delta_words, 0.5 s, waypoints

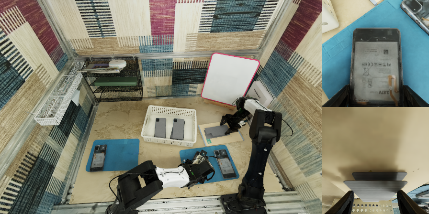R 400 846 529, -41 91 -8, 20 0 -98, 68. L 177 848 279, 31 81 49, 84 1 -54, 76. Camera 879, -2 76 65, 100 2 0

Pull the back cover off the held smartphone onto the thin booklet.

R left 2 up 3 near 4 tipnear 1 tipleft 1 close 5 L close 17
